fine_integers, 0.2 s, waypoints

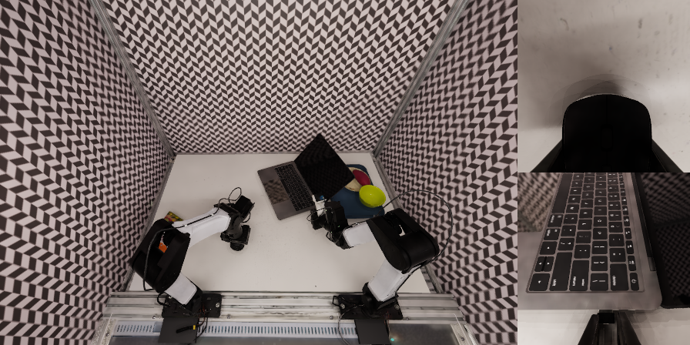R 362 -172 17, 74 27 -61, 33 -94 -1, 13. L 234 159 30, 10 -3 -100, -17 -99 1, 58. Camera -105 48 874, 63 3 -78, 1 -100 -3
36170,-17158,1664,-26519,-4493,-12948,1343,23394,15939,2995,31095,-2631,1528,5759

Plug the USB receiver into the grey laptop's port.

36170,-17158,1664,-26546,-4543,-12793,0,23394,15939,2395,31133,-2586,1335,1726
